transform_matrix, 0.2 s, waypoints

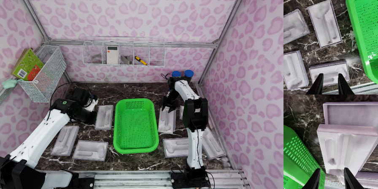R 399 -228 95, -17 25 -95, -26 -94 -20, 39. L 284 214 206, 31 -10 -95, -30 -95 0, 26. Camera -109 -32 876, 64 -4 -77, -5 -100 1
right matrix: 0.950 -0.260 -0.170 0.399 -0.213 -0.944 0.253 -0.228 -0.227 -0.204 -0.952 0.095; gripper: 0.039
left matrix: 0.901 -0.301 0.311 0.284 -0.285 -0.954 -0.096 0.214 0.326 -0.002 -0.945 0.206; gripper: 0.026

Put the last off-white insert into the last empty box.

right matrix: 0.967 -0.240 -0.085 0.394 -0.201 -0.927 0.318 -0.243 -0.155 -0.290 -0.944 0.096; gripper: 0.049
left matrix: 0.902 -0.301 0.310 0.284 -0.285 -0.954 -0.096 0.214 0.325 -0.002 -0.946 0.207; gripper: 0.027
